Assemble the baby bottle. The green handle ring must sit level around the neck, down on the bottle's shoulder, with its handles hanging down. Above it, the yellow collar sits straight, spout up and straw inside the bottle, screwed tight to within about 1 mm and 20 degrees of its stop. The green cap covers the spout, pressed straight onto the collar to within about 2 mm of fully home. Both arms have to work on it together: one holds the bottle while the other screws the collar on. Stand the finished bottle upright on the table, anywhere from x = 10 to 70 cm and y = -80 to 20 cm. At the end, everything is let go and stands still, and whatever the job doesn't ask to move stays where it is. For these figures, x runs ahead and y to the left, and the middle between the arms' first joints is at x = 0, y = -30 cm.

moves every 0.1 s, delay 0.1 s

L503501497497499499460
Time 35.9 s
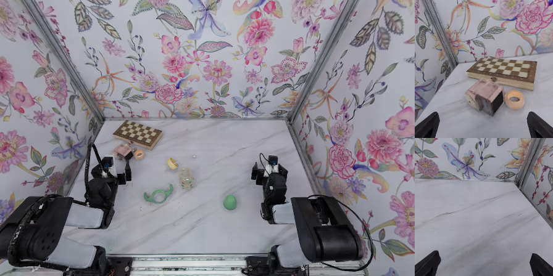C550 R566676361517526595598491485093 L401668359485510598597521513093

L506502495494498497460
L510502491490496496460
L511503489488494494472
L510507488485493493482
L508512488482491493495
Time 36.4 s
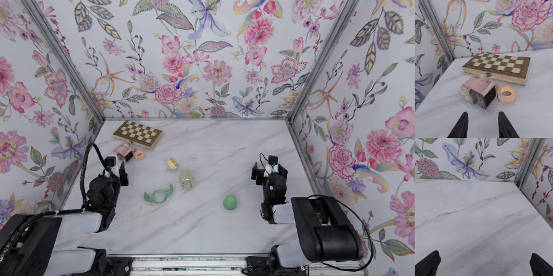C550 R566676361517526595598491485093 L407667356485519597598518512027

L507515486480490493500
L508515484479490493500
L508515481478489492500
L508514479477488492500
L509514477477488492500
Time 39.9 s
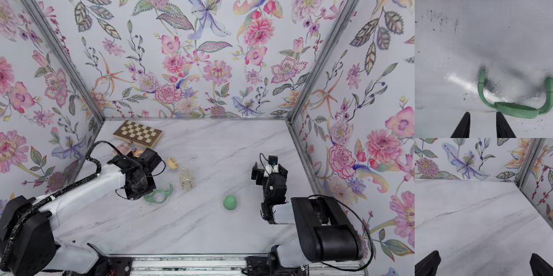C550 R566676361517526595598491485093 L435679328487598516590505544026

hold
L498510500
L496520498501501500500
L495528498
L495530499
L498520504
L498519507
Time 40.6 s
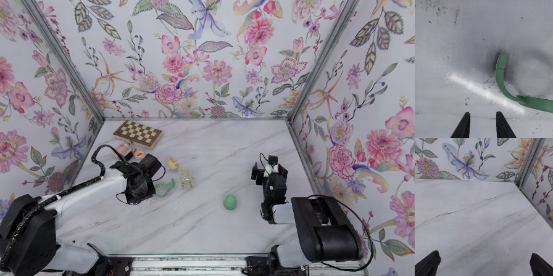C550 R566676361517526595598491485093 L434686326487598515590505544026

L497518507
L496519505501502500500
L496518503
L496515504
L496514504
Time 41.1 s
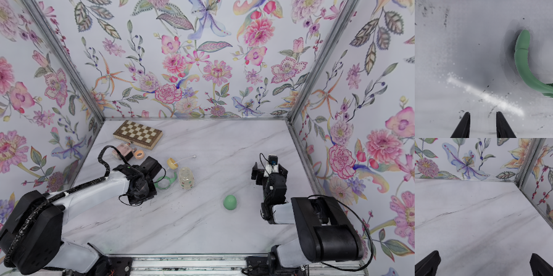C550 R566676361517526595598491485093 L434691327488598517590504543026

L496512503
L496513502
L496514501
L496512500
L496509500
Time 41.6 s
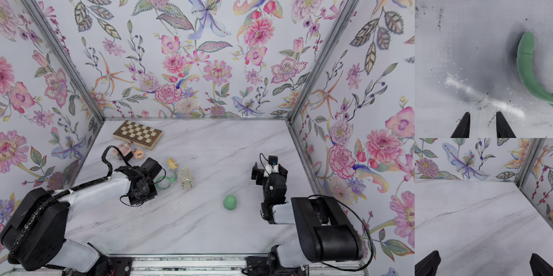C550 R566676361517526595598491485093 L433694328487598517590504543026

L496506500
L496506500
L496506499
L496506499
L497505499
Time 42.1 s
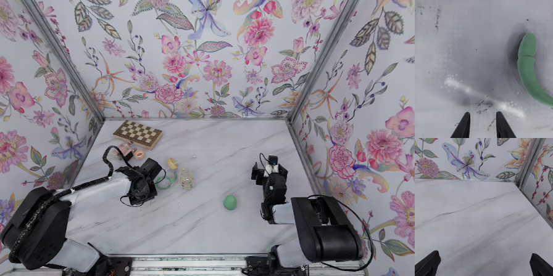C550 R566676361517526595598491485093 L433695328488598517590504542026

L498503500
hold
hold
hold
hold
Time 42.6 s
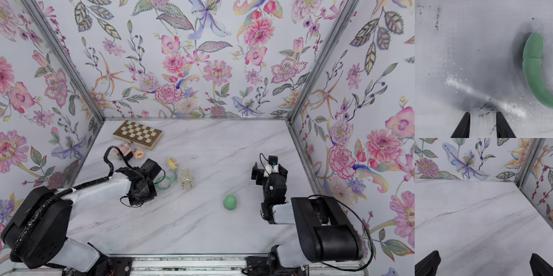C550 R566676361517526595598491485093 L433696328487598517591505542026

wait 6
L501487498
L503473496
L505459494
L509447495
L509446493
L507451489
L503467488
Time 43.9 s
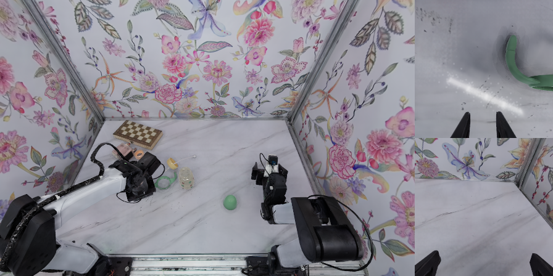C550 R566676361517526595598491485093 L435681328488598518591503542026

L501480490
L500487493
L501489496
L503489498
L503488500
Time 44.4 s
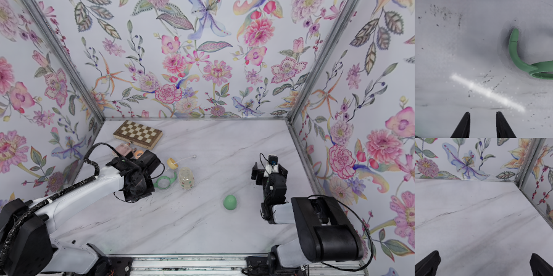C550 R566676361517526595598491485093 L434679325486598514590507542026

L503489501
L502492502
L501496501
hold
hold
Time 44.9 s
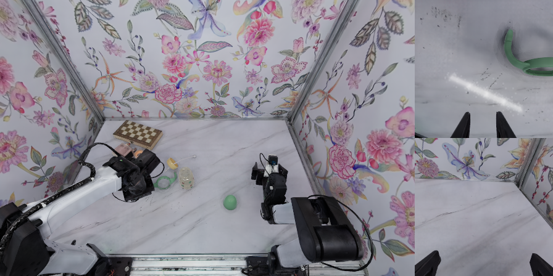C550 R566676361517526595598491485093 L435676325488598517590504542026

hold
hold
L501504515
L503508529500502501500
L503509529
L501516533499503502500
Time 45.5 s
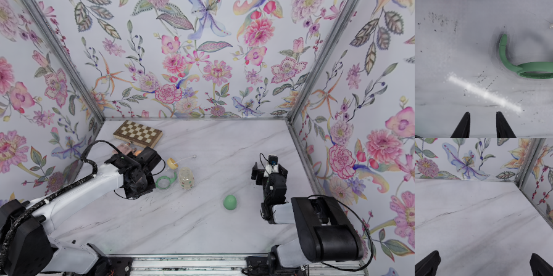C550 R566676361517526595598491485093 L437676331488598517591504542026

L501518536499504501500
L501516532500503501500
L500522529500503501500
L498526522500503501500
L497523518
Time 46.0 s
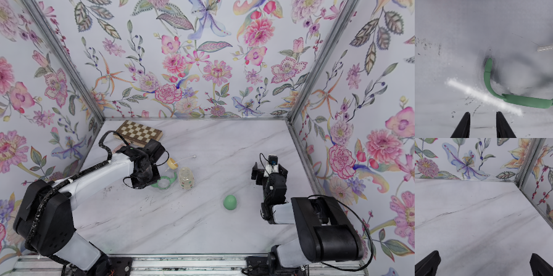C550 R566676361517526595598491485093 L437682340487598516592506540026

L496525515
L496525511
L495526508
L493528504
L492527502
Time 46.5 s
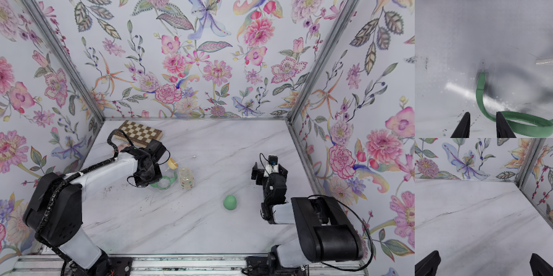C550 R566676361517526595598491485093 L438687344488598518592504539026

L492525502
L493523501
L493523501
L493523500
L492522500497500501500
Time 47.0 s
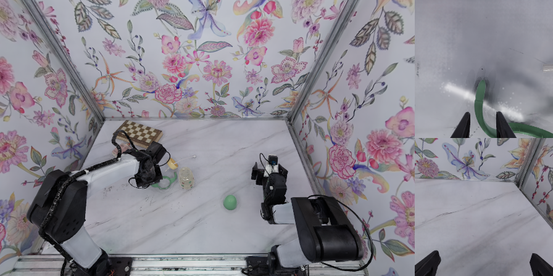C550 R566676361517526595598491485093 L437691345488597519592504539026

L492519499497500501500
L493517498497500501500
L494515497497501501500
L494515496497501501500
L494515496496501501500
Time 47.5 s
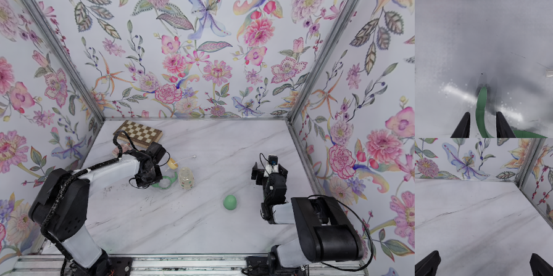C550 R566676361517526595598491485093 L437692346488597519592503539026

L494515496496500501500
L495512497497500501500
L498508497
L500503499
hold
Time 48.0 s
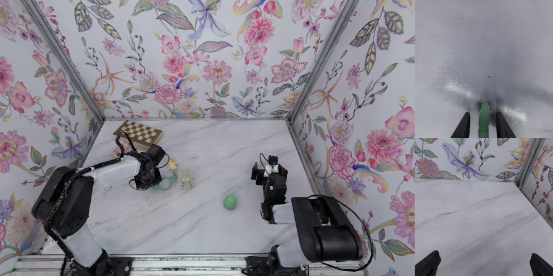C550 R566676361517526595598491485093 L435696345487598517592506539026

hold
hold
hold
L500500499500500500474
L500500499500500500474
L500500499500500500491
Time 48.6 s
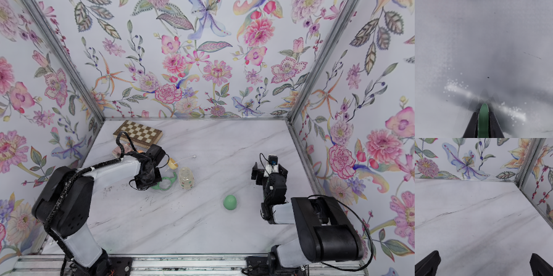C550 R566676361517526595598491485093 L435696345487598517592506538010

L500500499500500500491
L500500500500500500491
L499492494500501500491
L497484488500503500491
L498483474500507500491
L499482462500511499491
L501483467501510499491
L510486468501512499491
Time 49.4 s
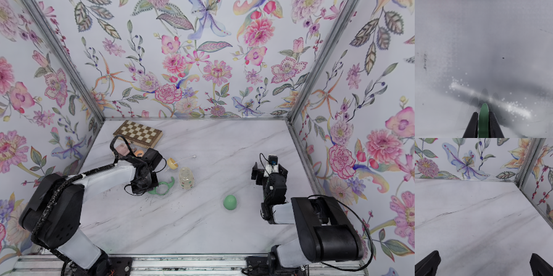C550 R566676361517526595598491485093 L433693335488598516594507532010

L517490468502514499491
L516493471501512499491
L518492473502512498491
L520492477502512498491
L523494477502512498491
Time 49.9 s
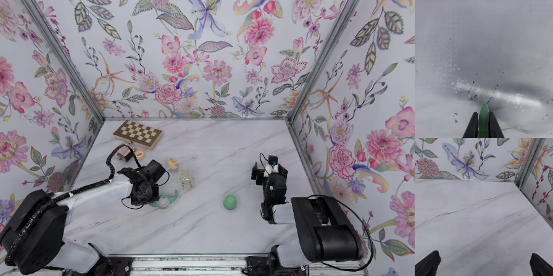C550 R566676361517526595598491485093 L439693324490598517598507517010

L526494481502511498491
L519494488502507498491
L516495493502504498491
L515497495502503498491
L516498496502503498491
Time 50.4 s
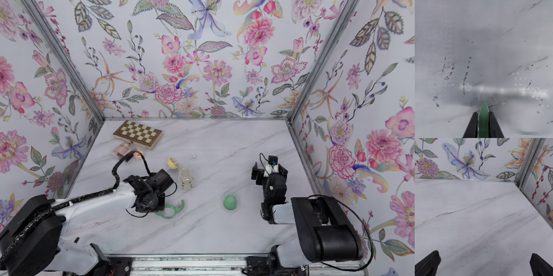C550 R566676361517526595598491485093 L445693318493598518600507505010

L515500497502502498491
L512502499
L511504500501501498491
L509503500
L507504500
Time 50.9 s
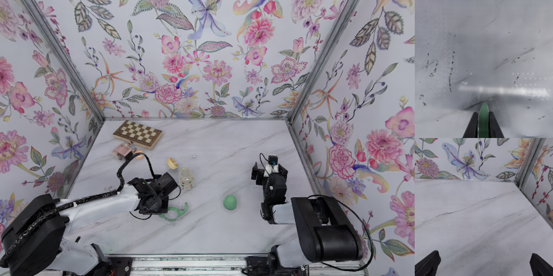C550 R566676361517526595598491485093 L449694317494598519600506502010

L505505499
L504505499
L504503499
L505501500
L504500499
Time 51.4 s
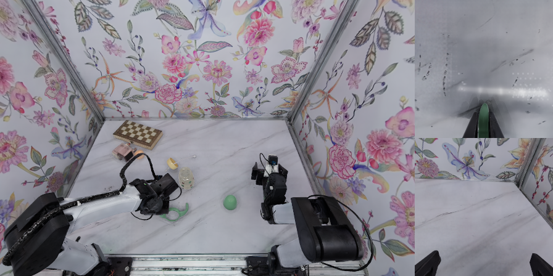C550 R566676361517526595598491485093 L449696317495598519600505502010

L504500499
L504500499
L504500499
L503500499
L502500499
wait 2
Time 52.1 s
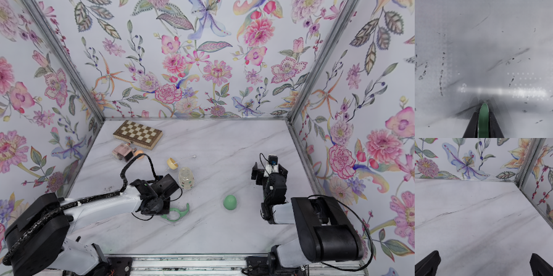C550 R566676361517526595598491485093 L450696317495598520600505501010

hold
hold
R494499497499496497460 L500500500500500500517
R489498495498491494460 L500499500500500500517
R482497491497486489460 L500499500500500500514
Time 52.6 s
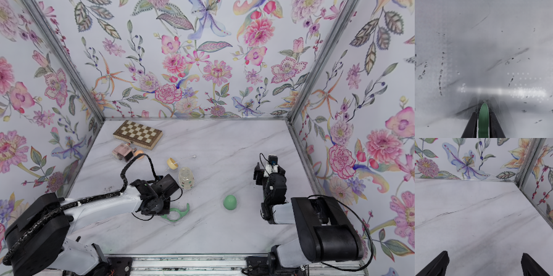C550 R566676360516527595599490486054 L450696317495598520600505502025

R477495489497482486472
R472497487495479483481 L500486499
R469499486494477482495 L500473497
R467502485493476481500 L501460496501501499500
R467505484492475481500 L502449497503502498500
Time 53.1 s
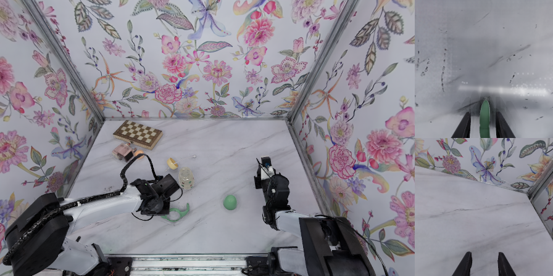C550 R558671357499526596596473508027 L450692316494598519600506501025

R467508483491475481500 L495457500506507496500
R467509483491475481500 L488469502508512495500
R467507484492475481500 L482482505511517495500
R467504485493475481500 L480490509512520494500
R467499486494475481500 L485492516514522492500
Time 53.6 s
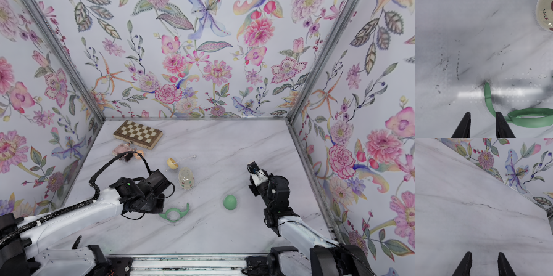C550 R547673351480537591582456536027 L446682316504596527599499489025

R468498486495475482500 L491491521516524490500
R469499485494475482500 L496490526518526489540
R469501484494475482500 L500488529519527489540
R469501483494475482500 L503487534520527489535
R469501482494475482500 L506485538521528489515
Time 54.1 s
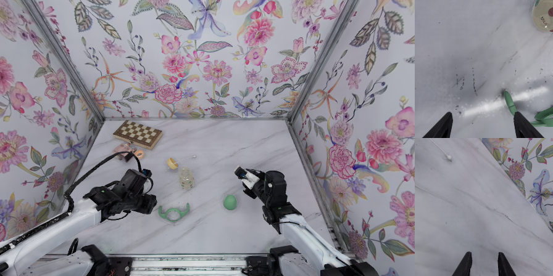C550 R536672346464548580557444559027 L439683323520590538594493466072

R471500482494476482500 L509484542522529488508
R471500482495476482500 L511484545523529488500
R472501482495476482500 L514485548522529488500
R473504481494476482500 L515485550523530488500
R474505481493476482500 L516482553523529488500
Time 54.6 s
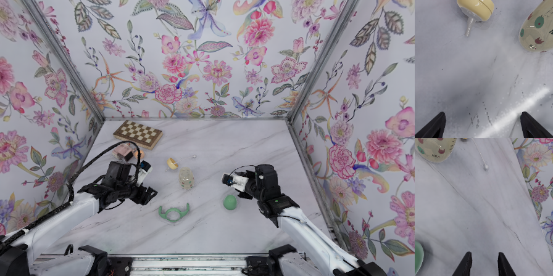C550 R525671341455560566526438574027 L438685336542581541581488442079

R476504481494477482500 L518474559526528487500
R483503484495483487500 L517470550524522489500
R484504484495483486500 L516470547524521490500
R483505484495482485500 L514473545522521490500
R478503483495479483500 L511476545520519491500
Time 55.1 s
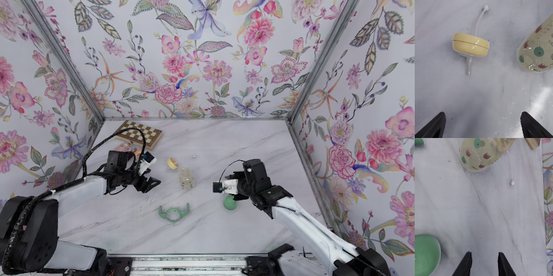C550 R517672336452572551496441580027 L442684352560569541563491423079

R477502483495478482500 L509478541519517491500
R479503482495478481500 L508479527516512493500
R480505481494478481500 L506479517513509495500
R482507480494478480500 L504481511511506496500
R483507479494478480500 L502482511509504497500
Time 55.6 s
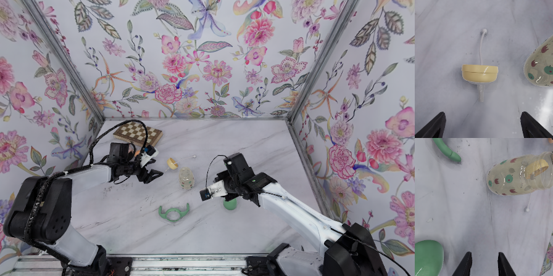C550 R506672332455583534463448577027 L444683360568562539553495415079

R483507479494478480500 L501483511508503497500
R484507479494478480500 L500484511508503498500
R485507479494478480500 L500486509507502498500
R486507479494478480500 L500491506505501499500
R487507478494478480500 L501496502
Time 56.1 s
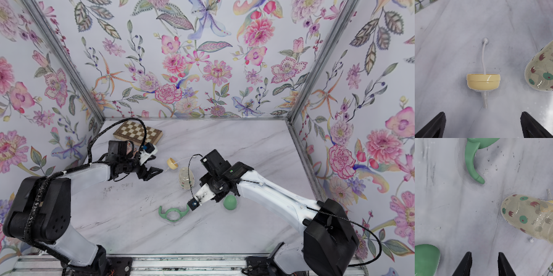C550 R495673327466592519434462565027 L445679363571558541551499414079

R487507478493477479500 L500498501
R488507478493477479500
R489507478493477478500
R491508477493478478500
R495507478493480479500
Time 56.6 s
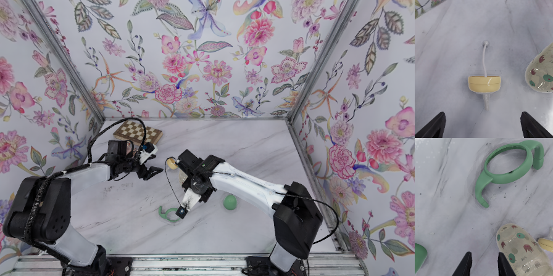C550 R484675322481598508413479545027 L445679363571557542551500414079

R501506480494484482500
R504505482494486484500
R506503484495487485500
R504503486495488486500
R505503486495489487500
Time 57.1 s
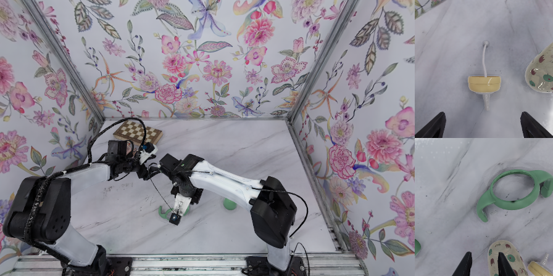C550 R480676319493600504405492530027 L445679363571557542551500414079

R508503487495492489500
R508503487495492489500
R507503487495492489500
R504503487495491489500
R506503488496493490500
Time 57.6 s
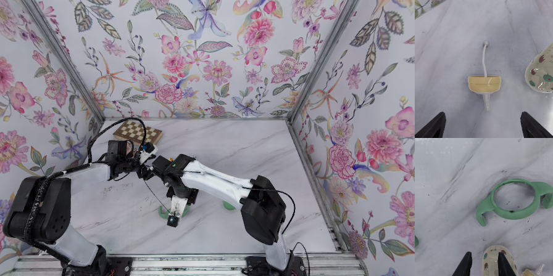C550 R477677318498600502403498523027 L445679363571557542551500414079

R510502489496495491500
R512501490496497492500
R512501491496497492500
R510501492496497493500
R510501492497497493500
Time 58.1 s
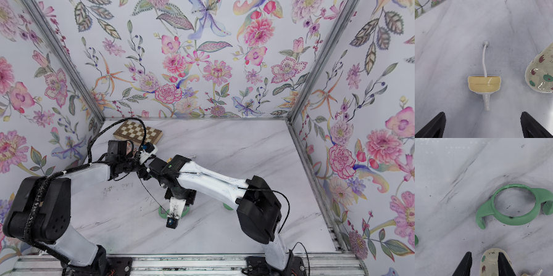C550 R478677317501600501402501521027 L445679363571557542551500414079

R509502492497498494500
R508501493497498495500
R505500496498499497500
R503500499
hold
